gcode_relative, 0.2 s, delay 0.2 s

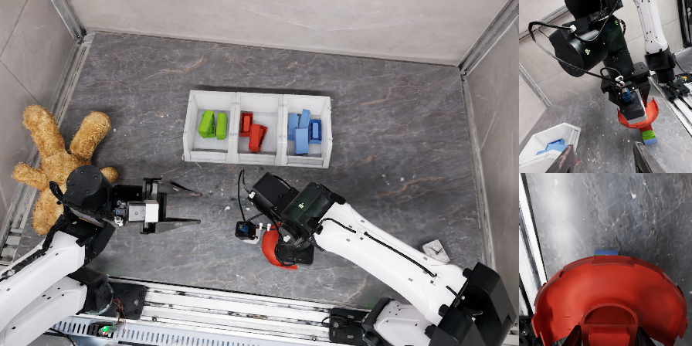R 143 -105 115, 1 0 -100, 100 -3 1, 41. L 168 93 221, 3 -100 0, -91 -3 -42, 48. Camera -28 -41 878, 39 3 -92, 11 -99 2

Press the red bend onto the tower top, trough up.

T1 G91 G1 X-0.4 Y0.0 Z0.1 A0.0 B0.0 C0.0 S24.1
T2 G91 G1 X0.0 Y0.0 Z0.0 A0.0 B0.0 C0.0 S48.0
